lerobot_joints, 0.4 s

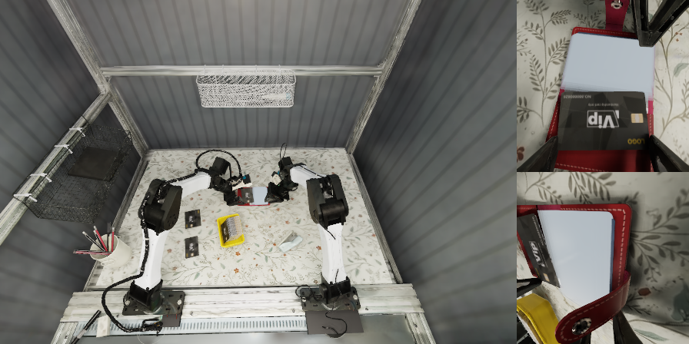R joints 13 127 90 -46 -32 15, 403 -113 21, -3 54 -84, 0 -84 -54, 16. L joints -24 132 95 -29 31 51, 434 14 24, 10 -62 -78, -99 -14 -1, 84. Camera -124 -59 886, 63 -1 -78, -2 -100 -1
{"right_j1.pos": 13.3, "right_j2.pos": 127.1, "right_j3.pos": 90.3, "right_j4.pos": -45.8, "right_j5.pos": -32.1, "right_j6.pos": 15.2, "right_grip.pos": 17, "left_j1.pos": -24.1, "left_j2.pos": 131.5, "left_j3.pos": 94.5, "left_j4.pos": -29.0, "left_j5.pos": 31.4, "left_j6.pos": 50.8, "left_grip.pos": 88}

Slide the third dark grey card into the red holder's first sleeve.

{"right_j1.pos": 13.6, "right_j2.pos": 127.6, "right_j3.pos": 89.8, "right_j4.pos": -45.2, "right_j5.pos": -31.5, "right_j6.pos": 14.2, "right_grip.pos": 17, "left_j1.pos": -25.7, "left_j2.pos": 132.2, "left_j3.pos": 96.4, "left_j4.pos": -29.7, "left_j5.pos": 29.8, "left_j6.pos": 48.2, "left_grip.pos": 82}
